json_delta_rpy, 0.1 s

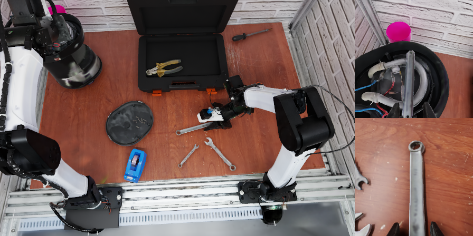R 260 -111 19, -19 69 -69, 97 25 -2, 32. L 500 375 301, 74 20 -64, 26 -97 0, 25. Camera -21 19 856, 35 -2 -94, -4 -100 1

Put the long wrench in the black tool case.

{"left": {"grip": 0.25}}
